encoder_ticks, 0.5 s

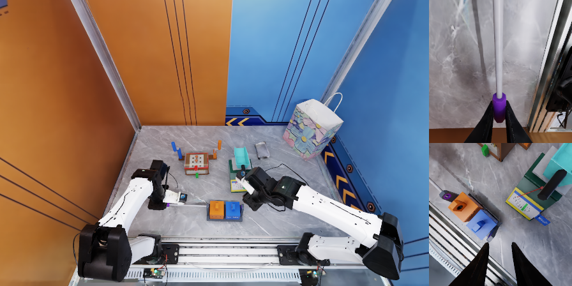R joints 52 72 57 -51 3 9, 188 -84 155, 31 28 -91, 67 -74 0, 36. L joints -5 70 48 -67 1 87, 180 286 94, 1 -1 -100, -100 4 -1, 16. Camera -124 54 879, 64 1 -76, 1 -100 0
2637,2865,2699,1465,2086,2145,36,1987,2849,2589,1288,2055,3039,16

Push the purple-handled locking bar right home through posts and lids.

2637,2865,2699,1465,2086,2145,36,1903,2857,2594,1289,2058,2950,0
